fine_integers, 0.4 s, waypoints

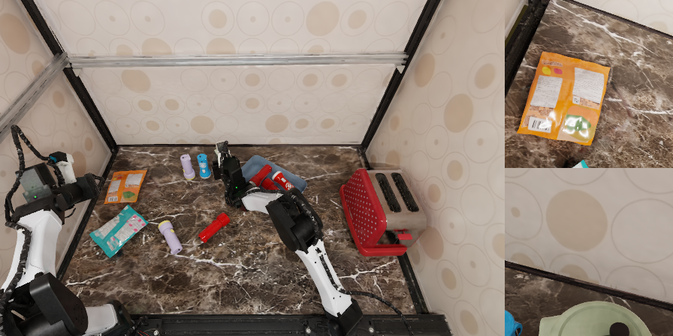R 564 56 136, 94 32 -15, 33 -94 3, 36. L 367 434 233, 81 2 -59, 19 -95 24, 59. Camera -125 -51 885, 64 -1 -77, -2 -100 0
56407,5555,13559,-22102,-3971,-19051,3590,36735,43365,23336,26605,4287,13541,5866

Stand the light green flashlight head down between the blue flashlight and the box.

58224,6524,9359,-22096,-3234,-19660,2282,36738,43306,23370,26560,4278,13556,5940
